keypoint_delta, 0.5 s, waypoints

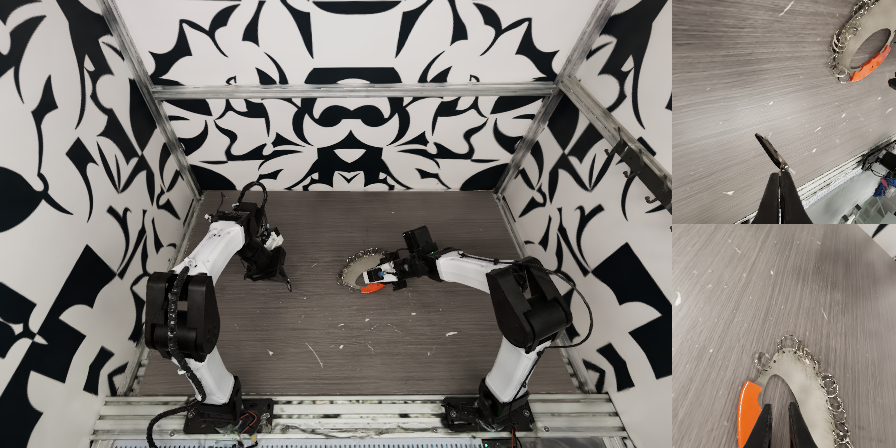R 107 824 467, -76 64 13, -23 -45 86, 13. L -139 773 434, 46 89 -4, 89 -46 0, 3. Camera 899, 0 78 63, 100 -1 0

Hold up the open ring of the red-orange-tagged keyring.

R476514507507507490500502495 L502504501505496486514493485
